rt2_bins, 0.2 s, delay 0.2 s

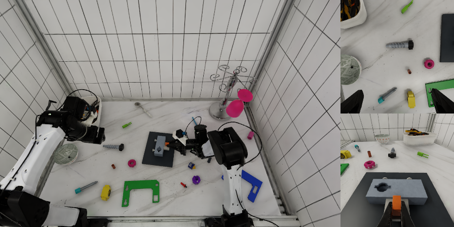R 376 -55 51, 12 97 -20, 99 -13 -1, 11. L 304 274 232, 34 -4 -94, -13 -99 -1, 94. Camera -126 -65 893, 65 0 -76, 0 -100 -1

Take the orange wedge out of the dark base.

0 128 128 127 128 128 128 255 128 128 128 128 128 128 0
